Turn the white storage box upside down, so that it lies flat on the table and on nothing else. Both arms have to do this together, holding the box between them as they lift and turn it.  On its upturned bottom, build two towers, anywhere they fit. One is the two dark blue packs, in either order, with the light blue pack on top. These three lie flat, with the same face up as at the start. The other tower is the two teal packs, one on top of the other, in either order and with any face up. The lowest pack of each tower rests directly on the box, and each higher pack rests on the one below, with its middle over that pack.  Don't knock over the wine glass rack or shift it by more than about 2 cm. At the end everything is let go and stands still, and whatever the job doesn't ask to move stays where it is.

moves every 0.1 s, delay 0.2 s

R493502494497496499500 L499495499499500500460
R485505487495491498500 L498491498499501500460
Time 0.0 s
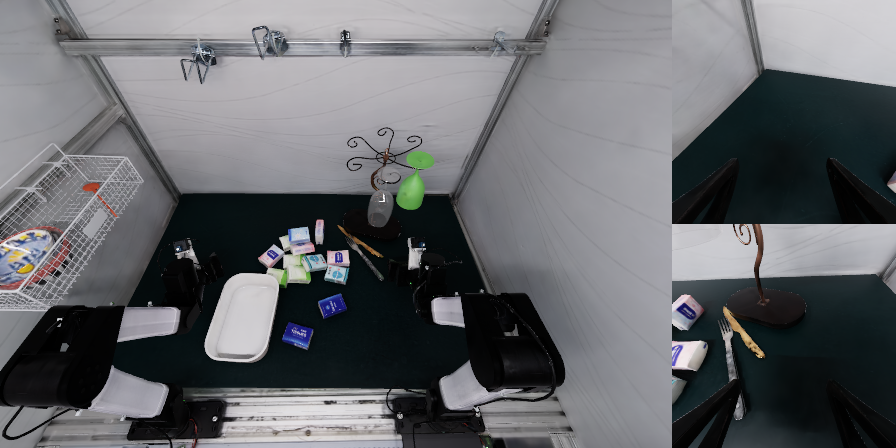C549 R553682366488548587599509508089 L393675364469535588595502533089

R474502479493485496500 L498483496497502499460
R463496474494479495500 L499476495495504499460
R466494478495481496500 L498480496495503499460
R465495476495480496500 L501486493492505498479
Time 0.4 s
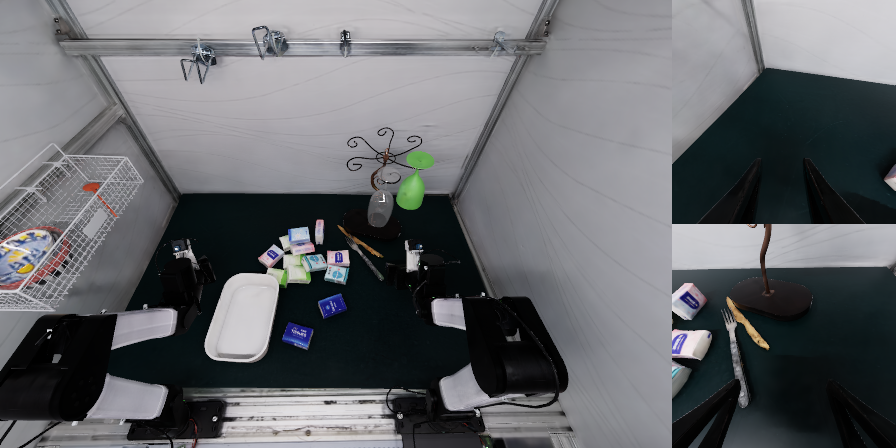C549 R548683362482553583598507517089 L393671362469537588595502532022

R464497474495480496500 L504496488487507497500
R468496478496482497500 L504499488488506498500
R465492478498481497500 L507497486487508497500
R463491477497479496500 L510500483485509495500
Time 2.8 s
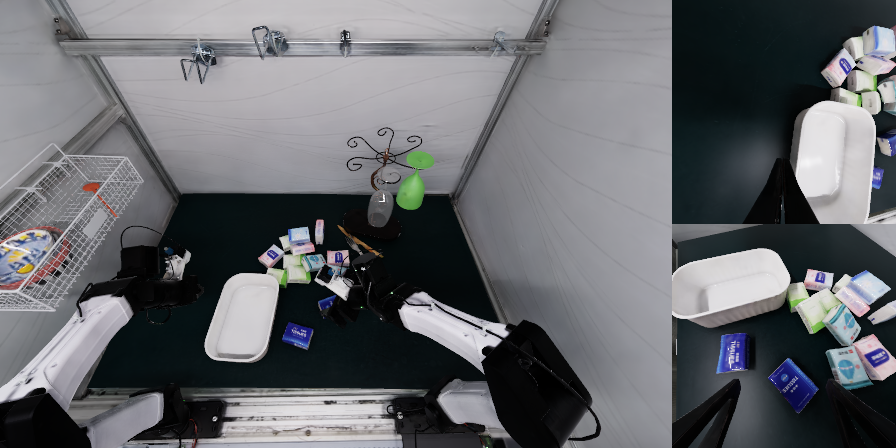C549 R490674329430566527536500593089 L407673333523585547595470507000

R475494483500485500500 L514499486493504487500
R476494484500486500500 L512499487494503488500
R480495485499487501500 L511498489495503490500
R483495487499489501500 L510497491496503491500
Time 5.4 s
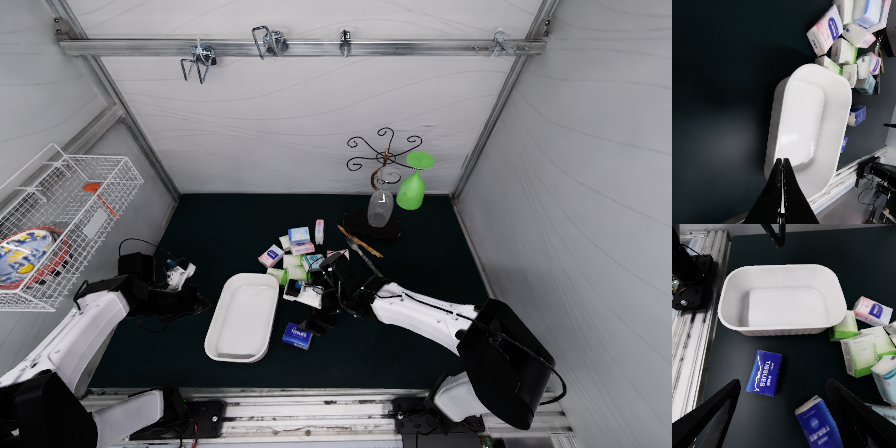C549 R475671321426567508511500599089 L413674325544584533587451509000

R499501497 L500498502
R499501498 L500498502
R499501498 L500498502
R499501498 L500498502
R500501498 L500498502
R500501498 L500498501
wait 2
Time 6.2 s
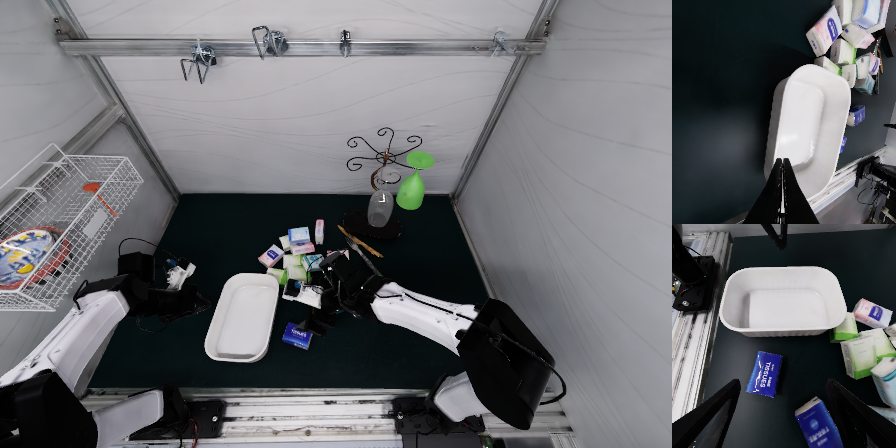C549 R474671320426567507510500599089 L413674325544583534587451509000

hold
R488507504501500502500 L497507504502500501500
R477513509503501504500 L494513508505499502500
R468521511503501504500 L494522508505499502500
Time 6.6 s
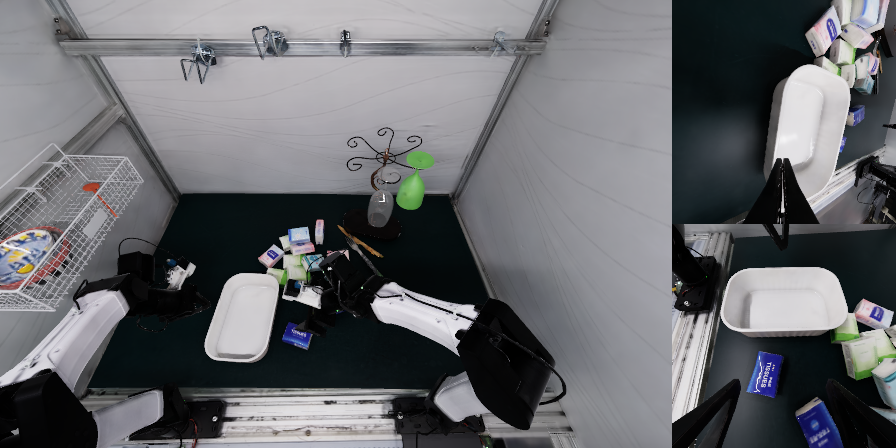C549 R474672320426567507509501600089 L413674325544583533587451509000

R464522512503501505500 L496528504504500500500
R467517515504503505500 L497528502
R469518515504503504500 L501524501503502496500
R471521513503504503500 L505521500503503492500
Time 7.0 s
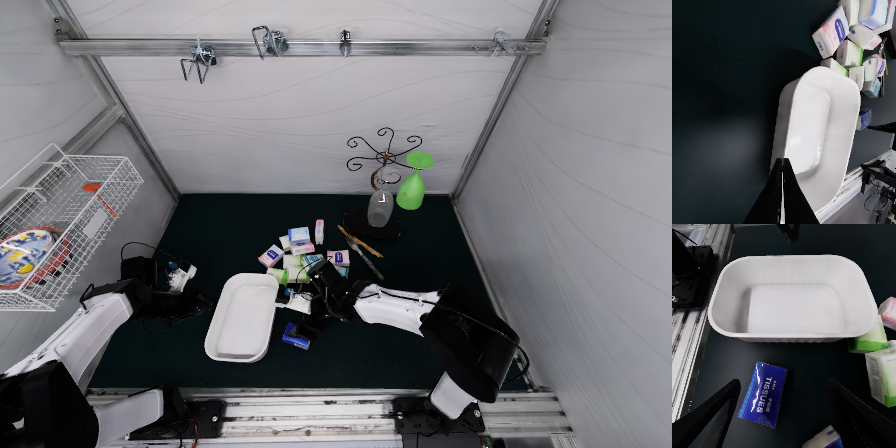C549 R465683320426567502505503600089 L412681326544583535586451509000

R478516511503504502500 L505516500502503492500
R482512508502504501500 L506513497501502491500
R485506507502503501500 L507511496500501491500
R484501508502503501500 L508509495500501491500
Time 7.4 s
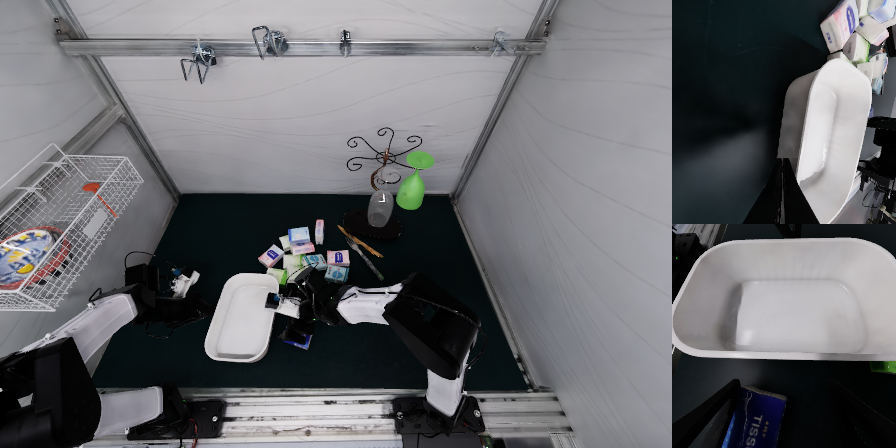C549 R459691320426568501505503600089 L413685326550579535583444507000

R486501508502504501500 L510508495500502492500
R489495508503503502500 L511504495500502494500
R489490508503503504500 L512503494500502494500
R487483508504502506500 L514502491499502493500
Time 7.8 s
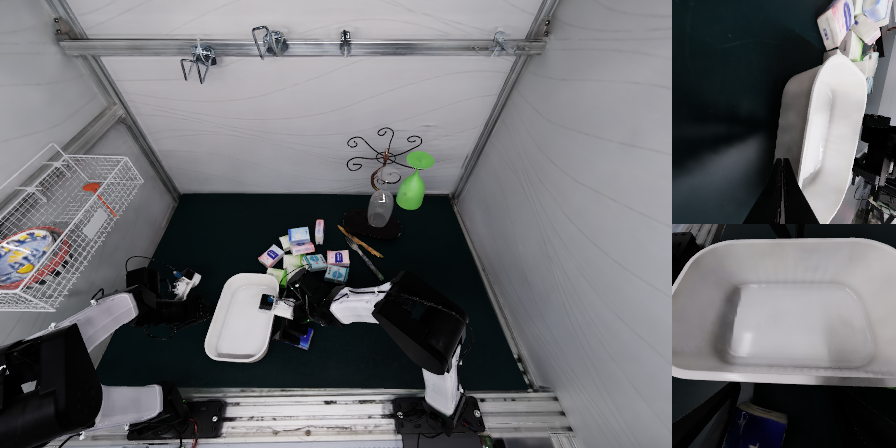C549 R455692320426567501504502600089 L414687326556575534579438507000

R485478508505502507500 L515502489498502492500
R480469508506500510500 L519501487496503490500
R475461508508499513500 L523500485496503488500
R476455506507498514500 L522491485496503488500
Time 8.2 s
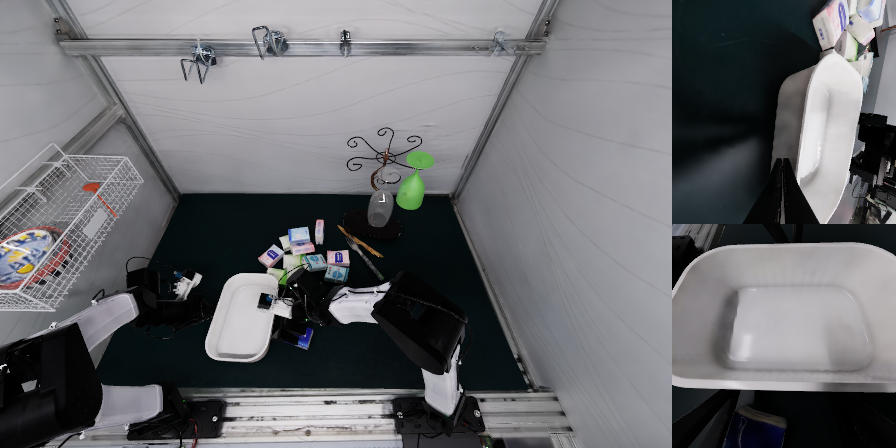C549 R455691321426567502505503600089 L415687326557574534578437506000

R477450504507498515500 L523483484495503488500
R477436504508498520500 L525473483495503488500
R477423504509497526500 L526465482495502488500
R477426505509497525500 L525472483494502488500
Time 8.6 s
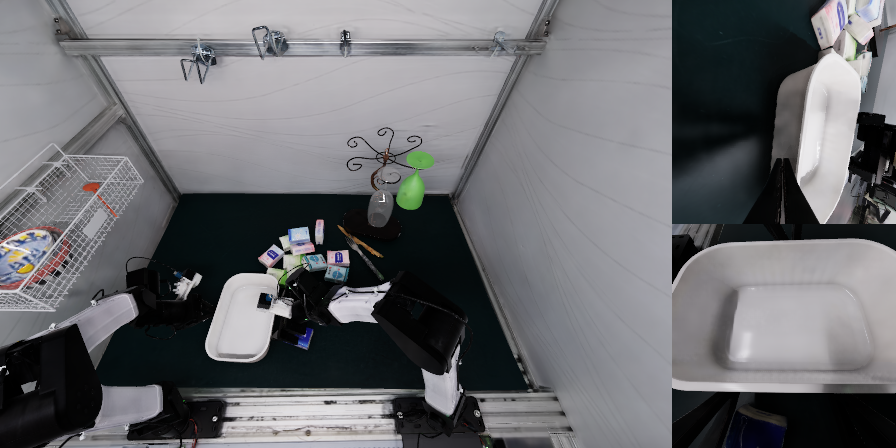C549 R455691320426568501505503600089 L415684325558574534578437506000

R482428502509497530500 L528475481493502488500
R486430499509496534500 L530477479492503487500
R487437499509496532500 L530480480493503488500
R485440503510496528500 L526483484495503488500
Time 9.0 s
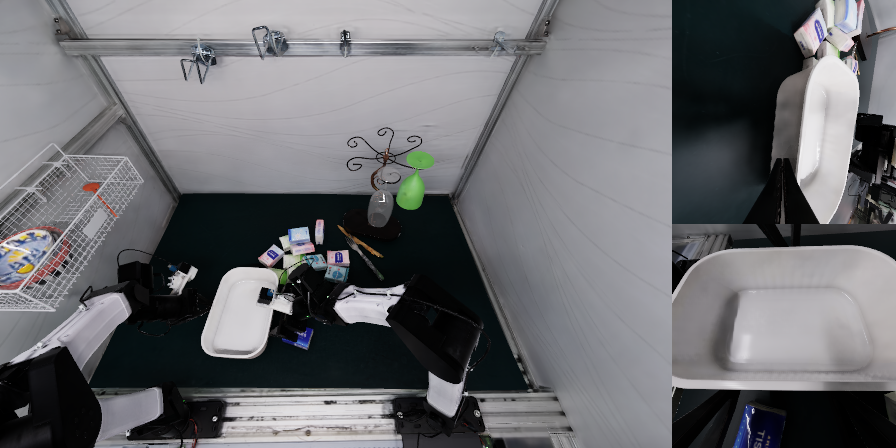C549 R456683320421561503506503600089 L417677325557574535578437504000

R484445505510497524500 L523487487496502488500
R486450504509498521500 L522490487495503488500
R488453504508498520500 L523489488496503489500
R488453505509498519500 L523489489496503489500
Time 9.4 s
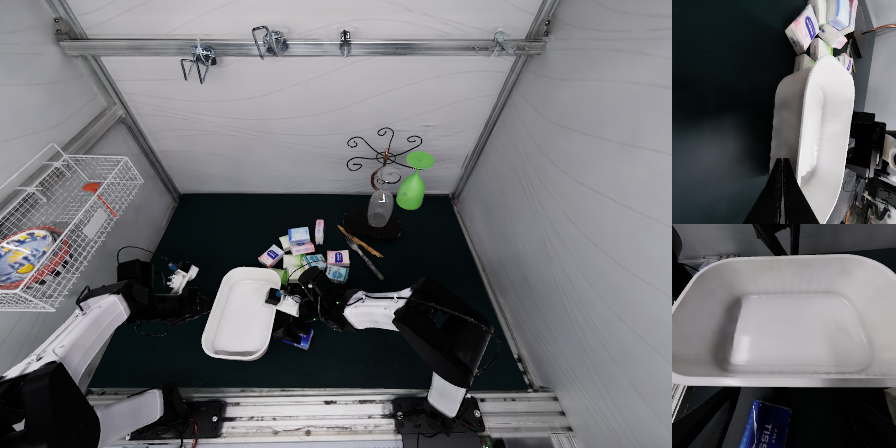C549 R457681319416554503506504600089 L418674324558574535578437504000

R487454506509498518500 L521490489497503489500
R485454506509498518500 L520491489497502489500
R485454506509498517500 L520492489496502489500
R485454506509498517500 L519492489496502489500
